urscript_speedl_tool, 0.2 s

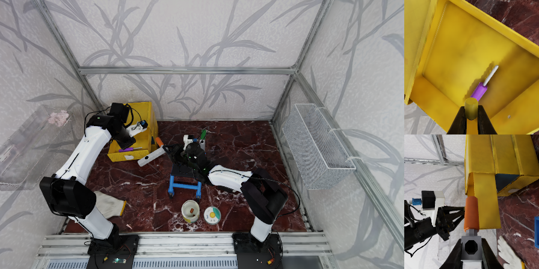R -159 667 462, -84 14 53, 16 99 -2, 22. L -342 667 505, -10 92 39, 61 36 -70, 14. Camera 903, 1 77 64, 100 -1 0

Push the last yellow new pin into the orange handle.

speedl(in_tool([0.000, 0.000, 0.000, 0.00, 0.00, 0.00]), a=5) # right
rq_move(212) # right
speedl(in_tool([0.005, 0.043, -0.056, 0.23, -0.18, 0.59]), a=5) # left
rq_move(236) # left
